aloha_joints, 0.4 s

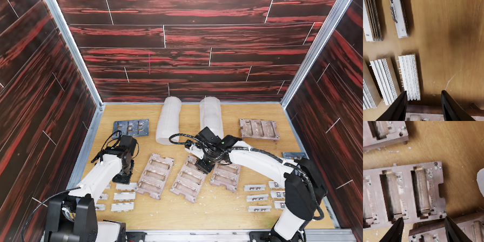R joints 44 99 76 -46 -2 -13, 283 -30 106, 22 26 -94, 83 -55 5, 52. L joints -8 77 50 -56 -13 -92, 236 312 79, 13 21 -97, 99 -10 11, 42. Camera -111 57 890, 63 0 -78, 0 -100 -1
[-0.132, 1.350, 0.868, -0.978, -0.230, -1.606, 0.47, 0.766, 1.736, 1.325, -0.804, -0.033, -0.233, 0.59]

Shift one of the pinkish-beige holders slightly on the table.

[-0.102, 1.371, 0.825, -0.994, -0.169, -1.669, 0.46, 0.830, 1.897, 1.481, -0.920, -0.070, -0.273, 0.57]
